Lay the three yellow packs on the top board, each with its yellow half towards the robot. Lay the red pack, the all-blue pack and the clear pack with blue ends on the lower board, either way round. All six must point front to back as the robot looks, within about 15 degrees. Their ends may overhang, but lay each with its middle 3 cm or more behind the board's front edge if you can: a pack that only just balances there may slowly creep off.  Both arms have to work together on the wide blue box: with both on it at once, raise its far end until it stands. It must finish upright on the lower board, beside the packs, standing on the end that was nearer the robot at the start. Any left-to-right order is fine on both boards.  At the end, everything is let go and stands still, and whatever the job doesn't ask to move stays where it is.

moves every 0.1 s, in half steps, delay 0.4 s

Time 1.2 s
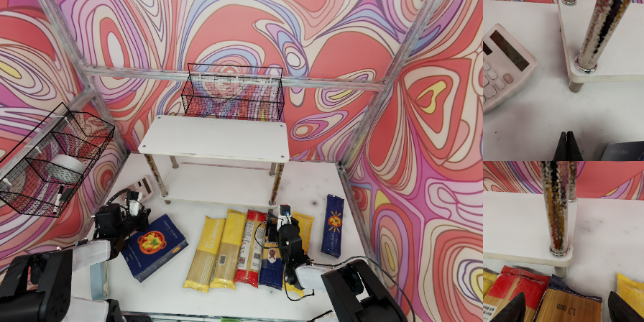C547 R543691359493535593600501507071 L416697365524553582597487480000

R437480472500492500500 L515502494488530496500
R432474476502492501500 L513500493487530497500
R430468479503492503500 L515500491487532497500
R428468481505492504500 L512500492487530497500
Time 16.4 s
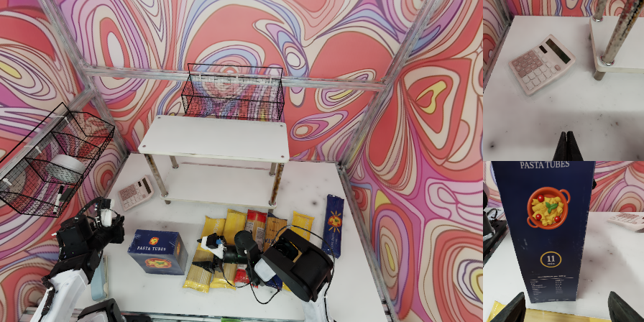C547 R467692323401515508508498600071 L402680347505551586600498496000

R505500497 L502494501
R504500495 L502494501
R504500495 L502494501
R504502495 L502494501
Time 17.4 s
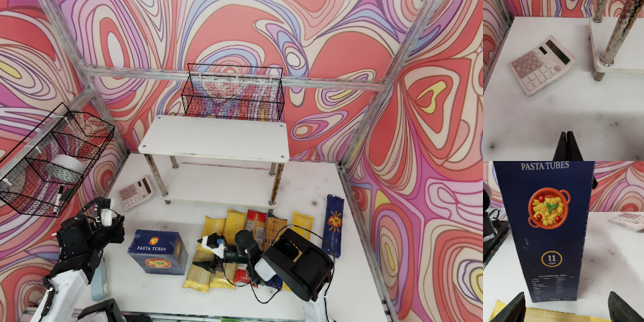C547 R468691323401515507507499600071 L402680347505551586600498496000

R497498485497500503524
R483496476497500507513
R471494469498500512500
R450494473498500512500
R442490486498502512500
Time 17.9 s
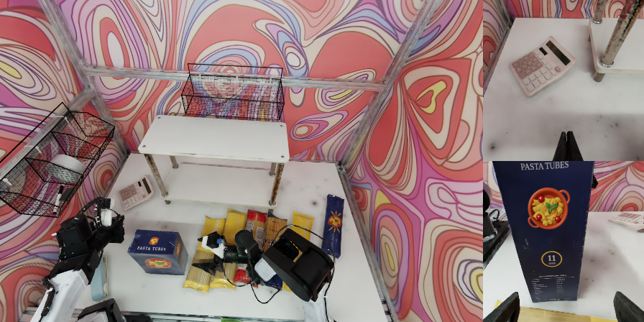C547 R468691323401515507507500600087 L402680347505551586600498496000

R449482503501504511500
R457480512501506511500
R466488511501506508500
R467492506501504508500
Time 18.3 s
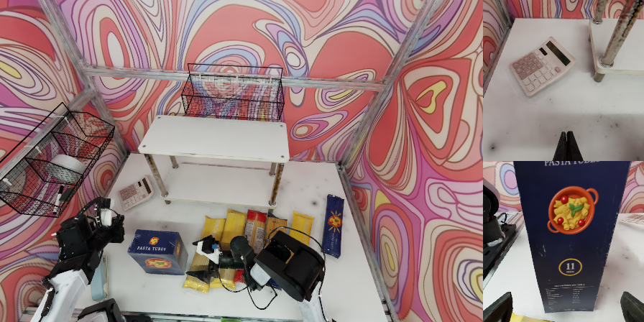C547 R462692318401512504504502600093 L402680347505550586600498496000

R469492503501504506500
R475492503501504506500
R482492503
R483496505
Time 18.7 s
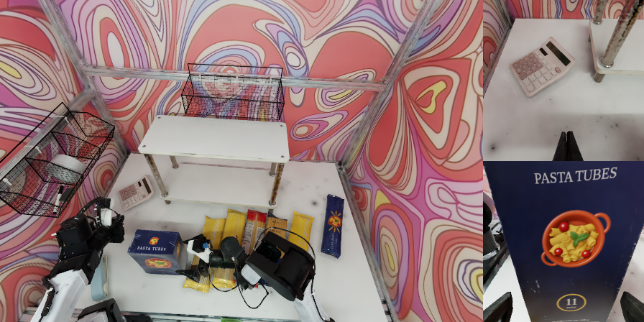C547 R455691319400508505505502600093 L402680347505550586600498496000

R483500502
R480498502
R484500500499502502500
R490504500
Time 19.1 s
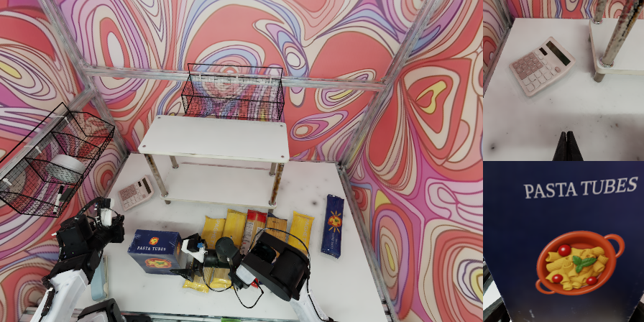C547 R451690319400506506506501600093 L402680347505550586600498496000

R497506500
R497506500
R498504499
R498504499
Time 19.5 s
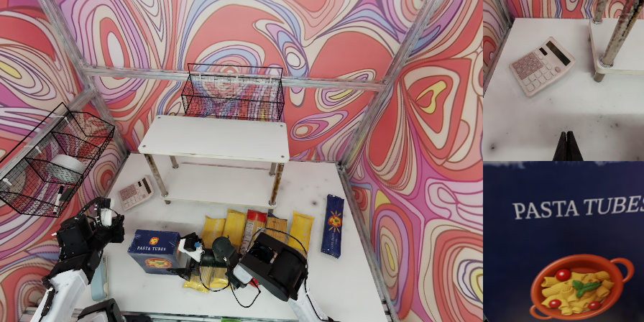C547 R448689320400505506506500600093 L402680347505550586600498496000

R498504499
R498504499
R498504499
R498504499
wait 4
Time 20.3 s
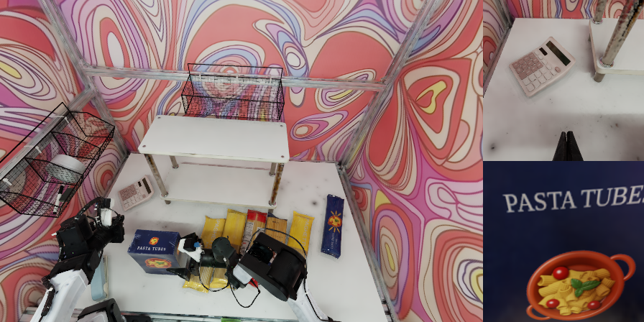C547 R448689320400505506506501600093 L402680347505550586600498496000

R498500499500500500460
R498500499502500501460
R498498499502498501460
R500500497502498501460
R500498497502498501460
R500500497502498501460
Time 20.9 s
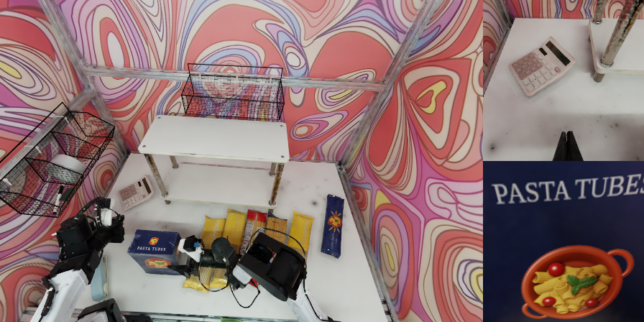C547 R448690320400505508508502600071 L402680347505550586600498496000

R498494496
R498490496503496503490
R497476497507496508490
R496464499508496512490
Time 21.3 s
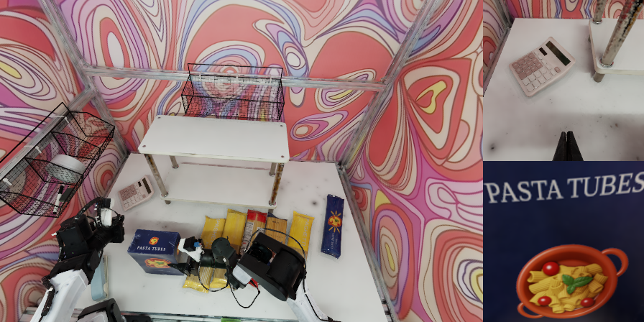C547 R448690320400505508508502600065 L402680347505550586600498496000

R496448499512498517490
R494434501515498523490
R494422501518498525490
R493412499520496529490
R494412498520496529490
R493412499520496529490
R494412501520498529490
R494412501520496529490
R493414499520496529490
R493414499520496529490
R494414498520496529490
R496414499521498528490
R496414499521496528490
R496414499521496528490
R494414498521496528490
R496414499521496528490
R496414499521496528490
R496414499521498528490
R496414499521496528490
R496414499521496528490
R494414498521496528490
R496414499521496528490
R496414499521496528490
R496414499521496528490
R494414498521496528490
R496414499521496528490
R496414499521496528490
R496414499521496528490
R496414499521498528490
R494414498521496528490
R496416499521498528490
R494416501521498528490
R496416502521498528490
R494416501521498528490
R497418500520498526490
R497418500520498526490
R497418500520498526490
R497412503520502526490
R498406506519506528490
R496388512520514529490
R496372517519520531490
R495354525519530531490
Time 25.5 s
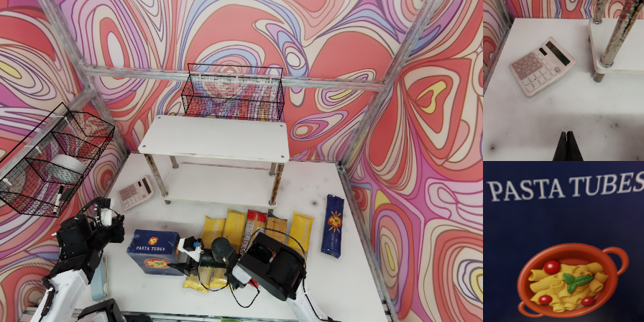C547 R448689320400504507507502600065 L402680347505550586600498496000

R499342533518536532490
R502356530518530532490
R504366537516538531490
R503374544512546530490
R502372548509556530490
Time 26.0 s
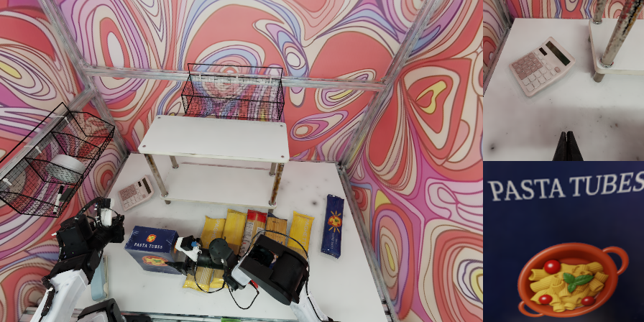C547 R447685321401504515515501599065 L402680347505550586600498496000

R503358554511560534490
R506354546514548537490
R513358538517532537490
R513358541515538538490
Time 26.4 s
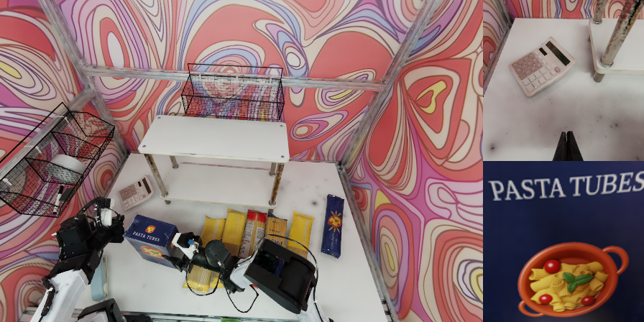C547 R446681325405505531531500595065 L402680347505550586600498496000

R510356544514546537490
R508356538514540537490
R508354538513544538490
R512360543511550537490
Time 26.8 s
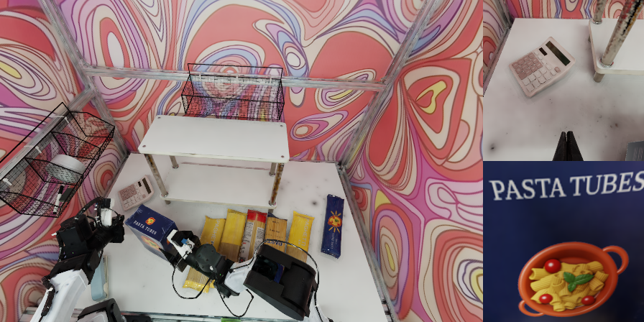C547 R445679329413506548548499588065 L402680347505550586600498496000

R514360550509558536490
R514362553509564536490
R517376555508566532490
R520398555504566527490
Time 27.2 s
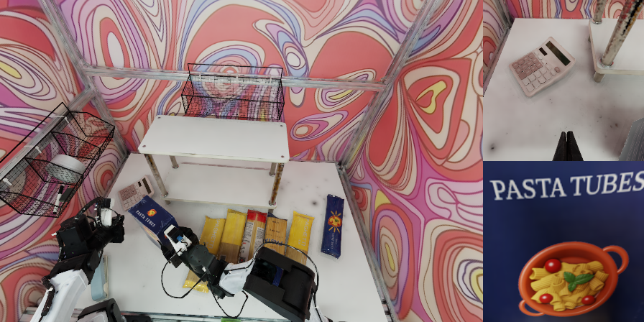C547 R445676334422506563563498578065 L402680347505550586600498496000

R523430554501568521490
R524454553497568516490
R525470549497566513490
R523476544498566512490
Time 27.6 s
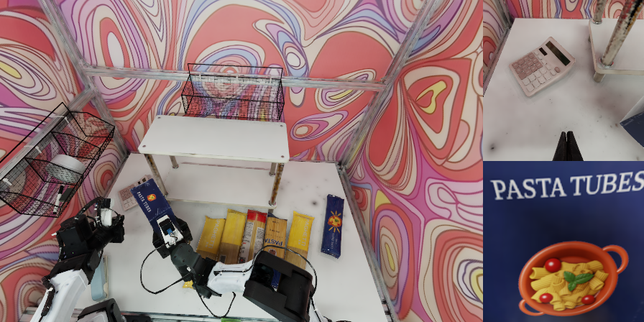C547 R443664341441501581581500559065 L402680347505550586600498496000

R526474541498566512490
R527472540498566512490
R530470552501556511490
R531470566502550510490
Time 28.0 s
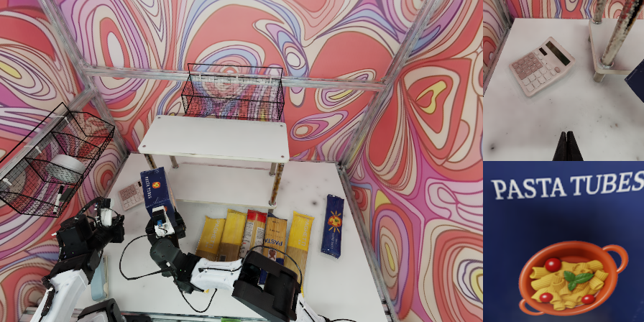C547 R444662348467501595595501533065 L402680347505550586600498496000

R533474580504534508490
R537474597502526507490
R539474601502518507490
R530468599504512508490
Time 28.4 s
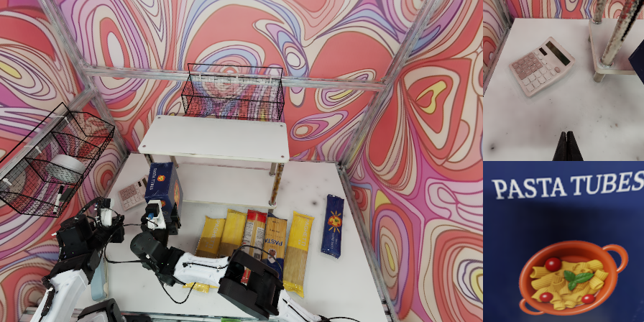C547 R443662355493502600600502507065 L402680347505550586600498496000

R517466593507504511490
R508466589508500509490
R503474585507498508490
R505482586506498505490
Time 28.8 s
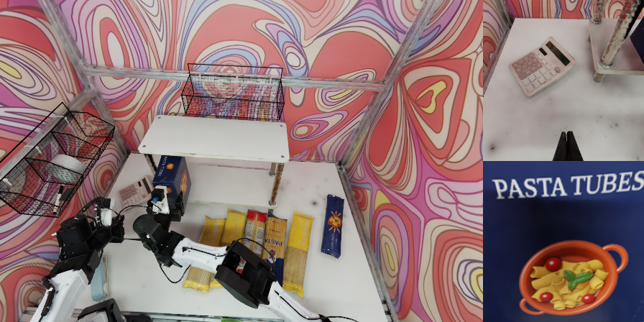C547 R448663370505502600600502495065 L402680347505550586600498496000

R506480569505498504490
R505500551501498498490
R504512534499498494490
R501504521
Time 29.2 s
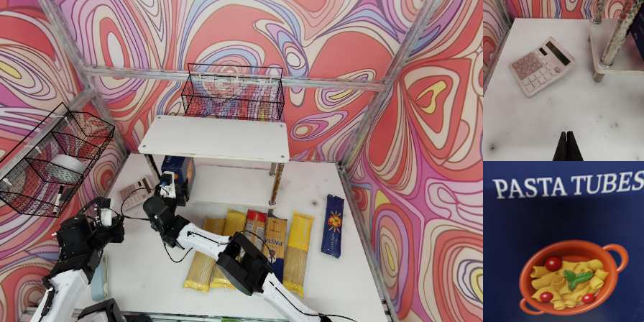C547 R449664384507501600600505493065 L402680347505550586600498496000

R498504512501498496490
R499494507501500498490
R499500504500500497490
R499508504499500494490
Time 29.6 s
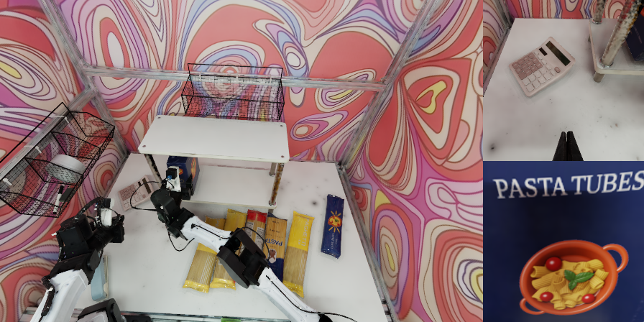C547 R451671393507504600600500493065 L402680347505550586600498496000

R500516503498500493490
R500520503498500493490
R500524503496498492490
R502530504495498491490
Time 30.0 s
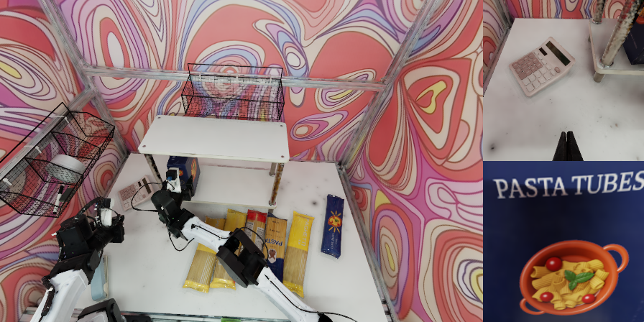C547 R450673394506504600600499494065 L402680347505550586600498496000

R502536504494500488490
R500540503494500488490
R502540501494500488490
R500540503494500488490
R502540504493500489490
R503540503493500489490
R503540503493500489490
R502540501494500488490
R502540501493500487490
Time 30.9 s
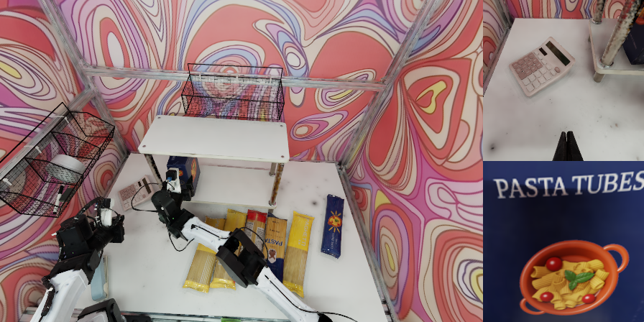C547 R450673394506504600600498494065 L402680347505550586600498496000

R502540504493500489490
R502540504493500489490
R502540504493500489490
R502540501493500489490
R502540501493500489490
R502538501493500489490
R502538501493500489490
R502538501493500489490
R502538501493500489490
R503538503493500489490
R502538501493500489490
R502538501493500489490
R500538500493498489490
R500536500493498489490
R500536500493498489490
R500538500493498489490
R500536500493498489490
R500536500493498489490
R500536500493500489521 L501498498503504503540
R500534500493500489521 L503496497505508507540
R502528494495500491519 L507490495509518518540
R503516490496502492500 L509486495513524526540
R503502461498504493500 L512482492518530532540
R504498434499504494500 L515484491518534535528
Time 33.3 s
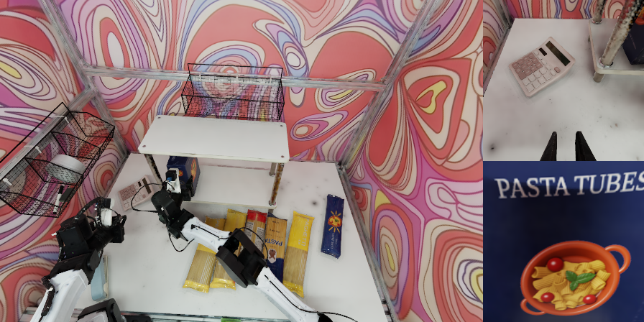C547 R450674394506504600600498494075 L402680347505550586600498495027

R505492437498504496500 L513494490514528527512
R505456424502504504500 L516502490511526524500
R512428422504506511500 L516504490510526523500
R523426418504510514500 L516502490511526524500
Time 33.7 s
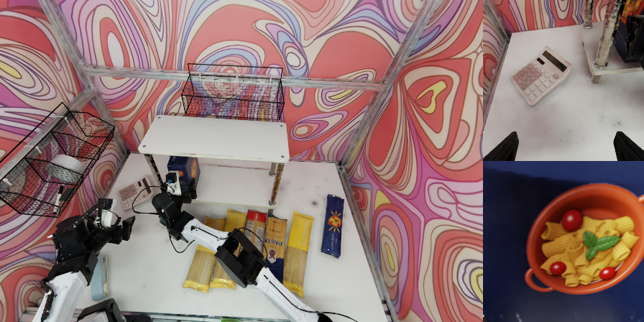C547 R450679392506506600600494494084 L403676347509546589598510485086

R534442417494512513500 L516500490514526527500
R545466416484514513500 L517498488516526528500
R555484426478514508500 L517502488513524526500
R567498430472516506500 L516500487514524527500
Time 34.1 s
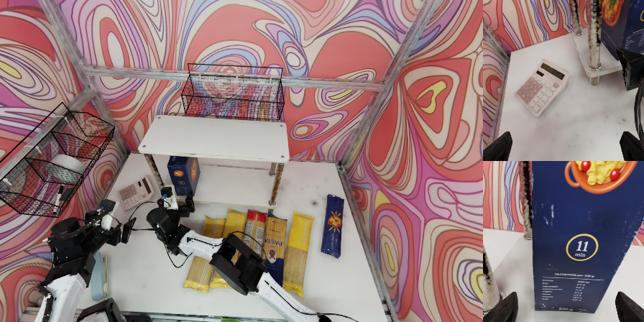C547 R448684380504510599599488497084 L403673347514541590594523475093

R576512428466516504500 L517502488514526527500
R577518431466516501500 L516502487514524524500
R579524425462514500500 L517502488515526525500
R580528420459512500500 L519502487517526527500
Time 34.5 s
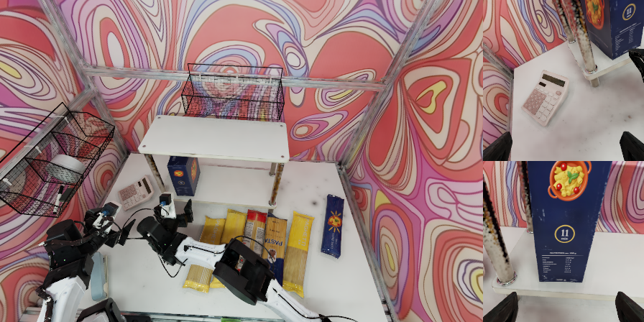C547 R450680368505517598600495496084 L405671347518536591587537468093

R577524424460512499500 L517504488515524525500
R580524420460512499500 L520502488515524525500
R582524417459512500500 L520500488517524527500
R579520422462510500500 L519502487517522524500
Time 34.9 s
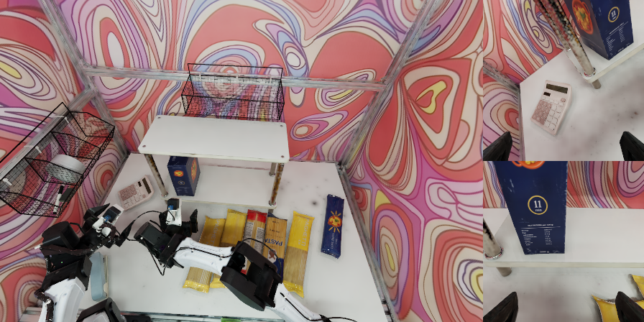C547 R457684359509533594600498491084 L405668346523531592578551463093

R580520420462510500500 L517504485517522524500
R578520419460510501500 L517504485518524525500
R574518424462510500500 L517504488515522523500
R569526427464508499500 L519504487518522525500
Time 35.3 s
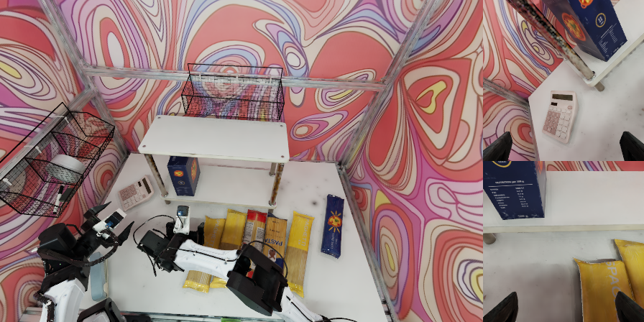C547 R465690349512551585599498488084 L407666345529527592566564461093

R563532435468508498500 L521504486520522524500
R559532443474506497500 L517508485516520521500
R547530458481506495500 L519504487520522524500
R540524470488504496500 L520500485523522526500
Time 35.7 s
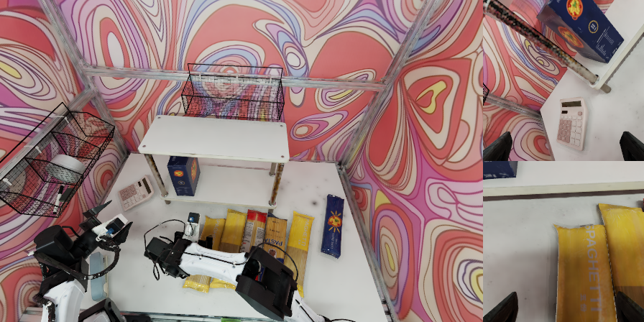C547 R472695339512567573599500484084 L408663345534521592553576463093

R532510480495502496500 L519506487518518519500
R530502485497502495500 L517508485519518521500
R527490489 L517504485521520525500
R525484492 L517502485524522527500
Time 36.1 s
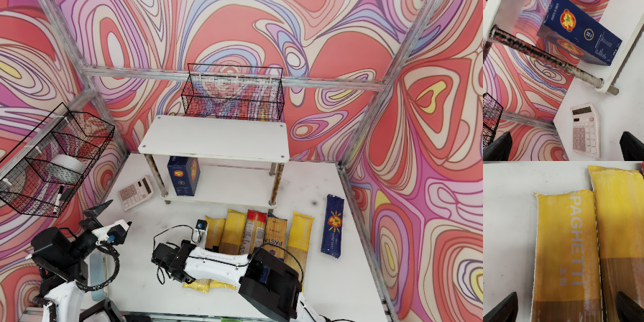C547 R477702332513576564598499482084 L409660344540516590539586468093

R526484490501502493500 L520502485527522527500
R526484490502502494500 L517506485521518522500
R528484491502502494500 L516508487519516518500
R528484491501502493500 L516504487521514519500
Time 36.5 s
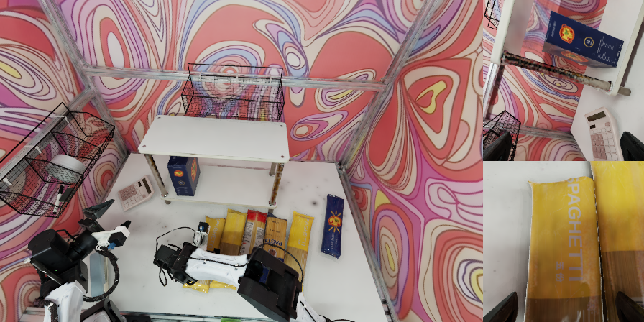C547 R477705331512577562598499482084 L411657343545510589525594477093

R528484491501500493500 L513510487516512515500
R528484491502500491500 L512514489511510512500
R528484491502500491500 L508514491509508508500
R530484491502500491500 L506518492503506503500
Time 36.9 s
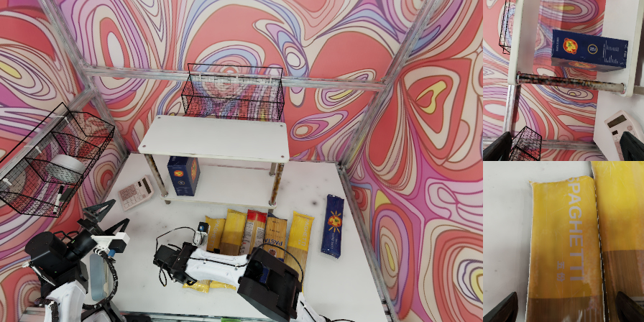C547 R477705331512577562598500481084 L412654342551504586509599490093

R530484491500500490500 L505522494
R530484491500500490500 L504522495495502496500
R530484491500500490500 L501526496492500494500
R530484491500500490500 L501528496492500494500
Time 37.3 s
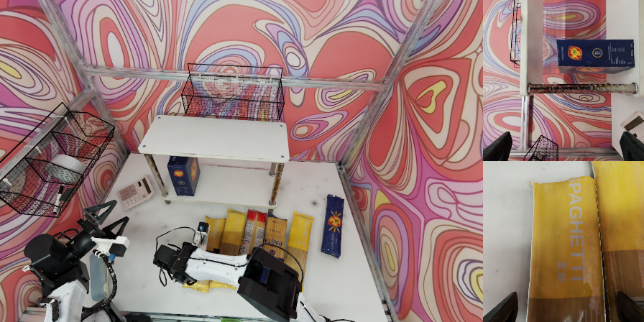C547 R477705331512577562598500481084 L414652341556500583500600500093

R530484491500500490500 L500528497491500492500
R528486491502500491500 L500530497491500492500
R521488494501500493500 L500528497489498491500
R513494497 L501528496491498492500
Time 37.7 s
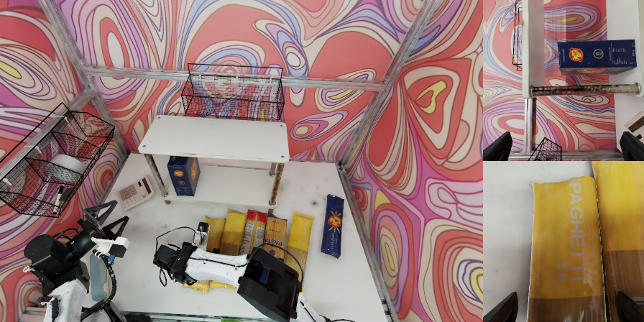C547 R477705331512577562598500481084 L414651340557499582499600502093

R510498500 L500530497489498491500
R507498501 L498532499488498490500
R507498501 L498532499488498490500
R507498501 L498532499488498490500
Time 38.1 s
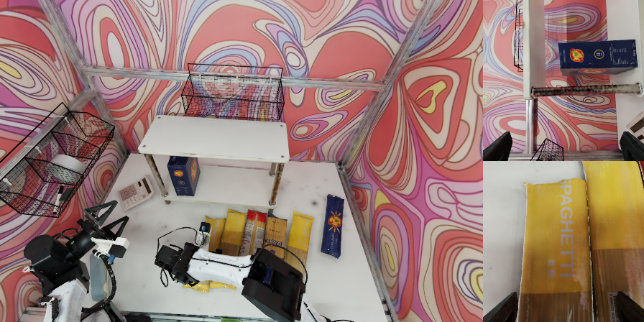C547 R480703330513578562598498481084 L414651340557499582498600503093

R506498502 L498530499488498490500
R506498502 L498530499488498490500
R506498502 L500530497488498490500
R506498502 L498532499488498490500
R506498502 L498532499488498490500
R506498502 L498532499488498490500
R506498502 L498530499488498490500
R504498501 L498530499488498490500
R503498503 L498530499488498490500
R503498503 L500530497488498490500
R503498503 L498530499488498490500
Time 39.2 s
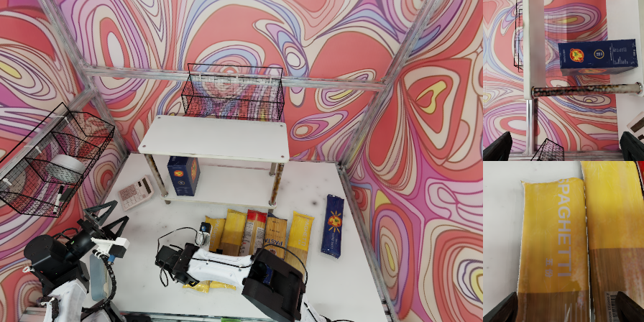C547 R480703329514578561598497482084 L414651340557499582497600503093

R503498503 L498528499488498490500
R503498503 L498526499489498491500
R503498503 L498526499491498492500
R503498503 L498524499491498492500
R503498503 L498524499491498492500
L498522499491498492500
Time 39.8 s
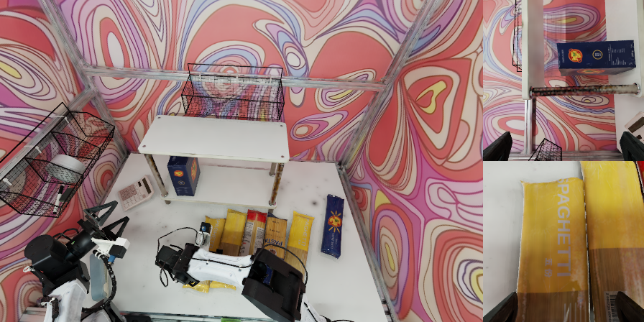C547 R480703329514578561598497482084 L414652340557500582498600502093

L498524499491498492500
L498524499491498492500
L498524499491498492500
L498524499491498492500
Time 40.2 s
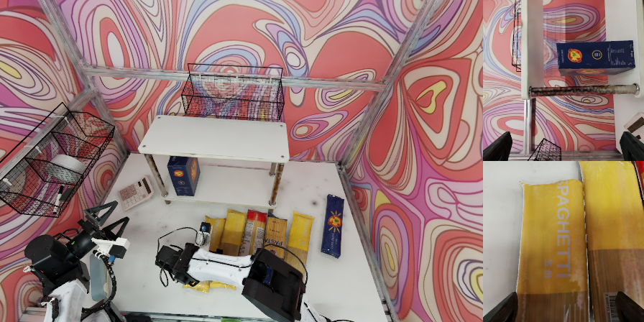C547 R480703330514577562598497481084 L414652340557500582498600502093

R490512510501502506510 L498524499491498492500
R479526516502502510510 L498520499492498494500
R475544521501502511506 L498512499495498496500
R475562521500502510500 L499506502
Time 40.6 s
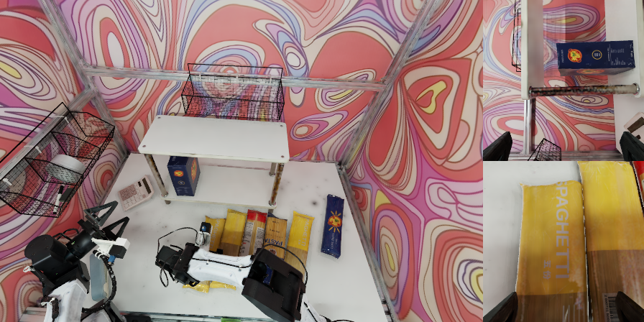C547 R481703330515577562598496481084 L414652340557500582499600501093

R486576517495502503500
R494582511493500499500
R487568507492498501500
R473556504493498505500
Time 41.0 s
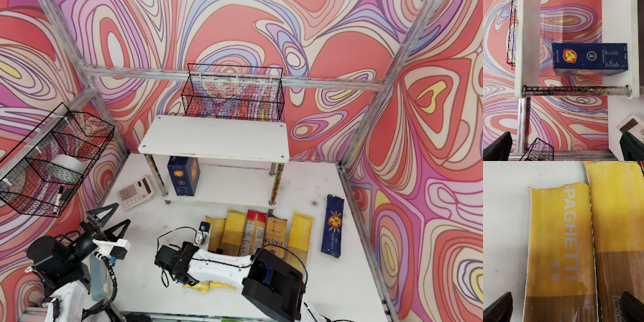C547 R478703331511576564598502481093 L414655340557501582501600498093

R459546506494498508500
R444536506493496512500
R437526505493496515500
R424518508496496520500
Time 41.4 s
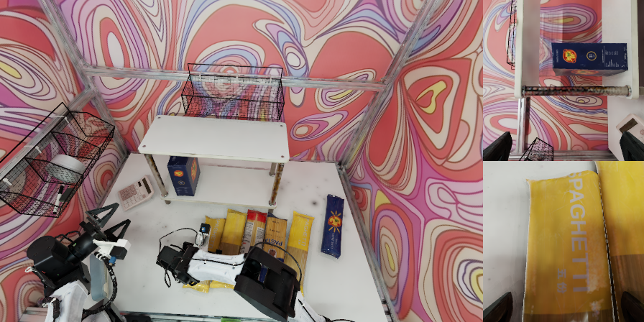C547 R477709333510576564598503480093 L414655340557501582501600498093

R436518510498496519500
R451518507496496515500
R480522502495494506500
R494524501494494501500
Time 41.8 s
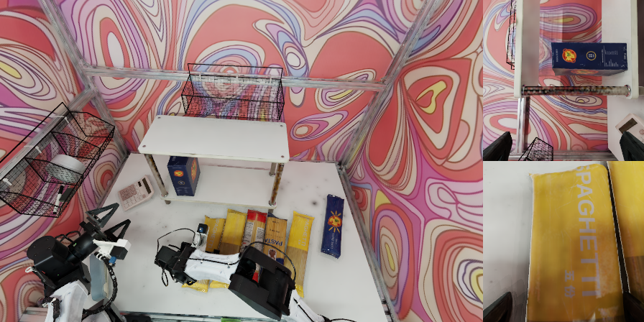C547 R474711334511576564598503481094 L414655340557501582501600498093

R503524500495494496500
R508528496494494495500
R508526493491494495500
R508526493491496495500
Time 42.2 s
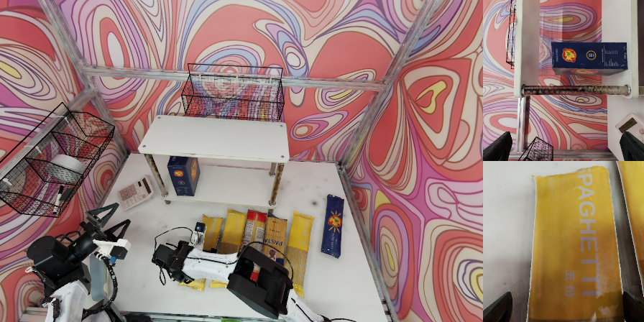C547 R472711335509576565598504481094 L414655340557501582501600498093

R505522494491496495500
R504520495491496498500
R506526492490496497500
R508530491487496494500
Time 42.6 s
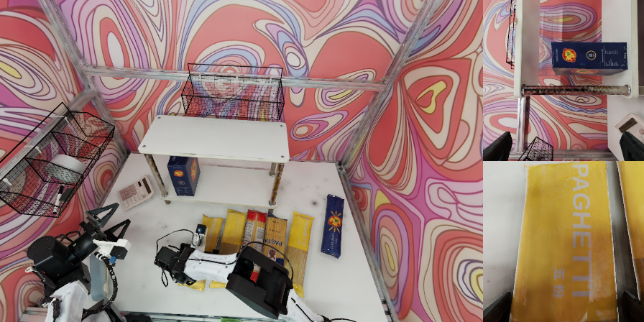C547 R474714334511576564599500483094 L414655340557501582501600498093

R509534486485496493500
R509534486485496493500
R507534488487496494500
R507534488487496494500
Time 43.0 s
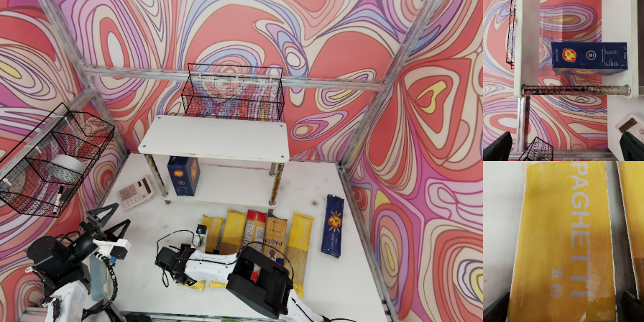C547 R475714334511576564599500483094 L414655340557501582501600498093

R507534488487496494500
R509534486485496493500
R510534488485496493500
R510534488485496493500
R507534488487496494500
R507534488487496494500
R509534486485496493500
R509534486485496493500
R509534486485496493500
R507534488487496494500
R507534488487496494500
R507532488487496494500
R507534488487496494500
R507532488487496494500
R507534488487496494500
R507532488487496494500
R507534488487496494500
R507534488487496494500
R507534488487496494500
R509534489485496493500
R507532488487496494500
R507532488487496494460
R507532488487496494460
R510532488487498494460
R510532488487498494460
R510532488487498494460
R510532488487498494460
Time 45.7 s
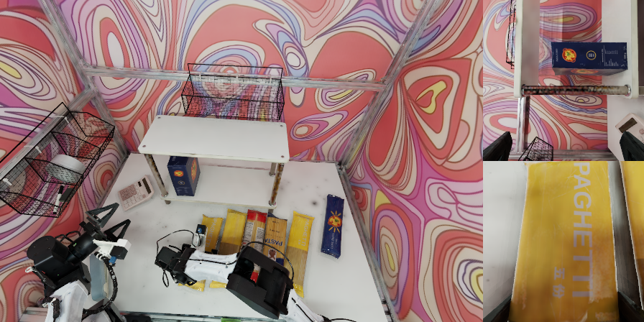C547 R474714334510576564599501484082 L414655340557501582501600498093

R510532488487498494490
R510532488487498494490
R510532488487498494490
R510532488487498494490
